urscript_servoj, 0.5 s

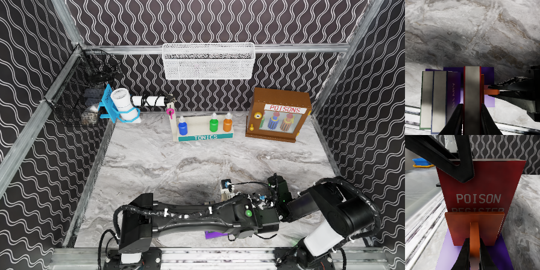R joints 21 94 13 37 -75 -44, 148 -75 69, -18 97 -18, 98 18 0, 10. L joints -84 107 91 -75 -30 -93, 126 -29 149, 49 8 -87, 17 -99 1, 22. Camera -122 51 888, 62 1 -78, 0 -100 -1
servoj([0.3630, 1.6480, 0.2295, 0.6375, -1.3055, -0.7627]) # right
rq_move(228) # right
servoj([-1.4586, 1.8618, 1.5954, -1.3064, -0.5243, -1.6185]) # left
rq_move(195) # left

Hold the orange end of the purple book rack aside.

servoj([0.4166, 1.6998, 0.2046, 0.8485, -1.2710, -0.6202]) # right
rq_move(255) # right
servoj([-1.4478, 1.8702, 1.6871, -1.3979, -0.5179, -1.6160]) # left
rq_move(182) # left
